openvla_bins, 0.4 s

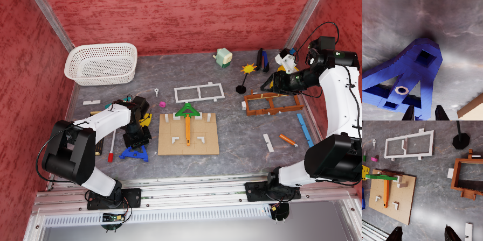R 313 -113 727, -44 10 89, 90 6 43, 42. L -162 114 857, 10 62 78, 92 -35 16, 22. Camera 831, -2 -49 -87

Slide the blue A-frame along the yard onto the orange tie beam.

127 128 127 129 127 128 124 129 133 134 128 128 128 61
